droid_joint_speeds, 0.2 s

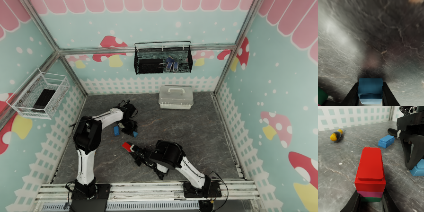R joints 64 132 35 83 6 2, 220 102 18, 52 82 -24, 84 -54 0, 31. L joints -24 125 89 -55 14 -83, 349 106 18, -11 -21 -97, 86 -50 1, 31. Camera -100 -79 898, 62 0 -79, -1 -100 -1

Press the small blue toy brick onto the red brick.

[0.00, 0.00, 0.00, 0.00, 0.00, 0.00, 1.00, -0.01, -0.06, 0.09, -0.14, 0.00, -0.01, 1.00]
